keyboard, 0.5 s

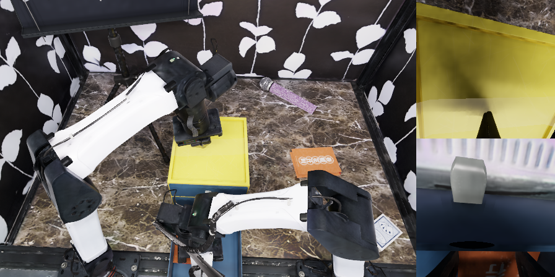R -21 754 157, -8 99 -15, -99 -9 -6, 64. L -9 539 370, 14 98 13, 98 -16 12, 0. Camera 777, 0 82 58, 100 -1 0

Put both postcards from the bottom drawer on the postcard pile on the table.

R> d5 r17 i4 q4 j7 x6
